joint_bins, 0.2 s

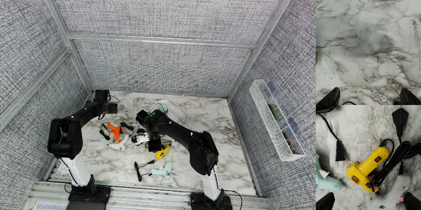R joints 51 117 103 -75 0 -50, 251 0 121, 1 1 -100, 98 19 1, 88. L joints 0 107 76 -20 -3 -3, 486 315 114, 62 6 -78, 8 -100 -1, 79. Camera -111 -30 879, 65 2 -76, 6 -100 2

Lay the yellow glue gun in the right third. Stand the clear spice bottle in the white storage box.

128 135 138 125 128 148 255 140 128 127 131 129 130 226
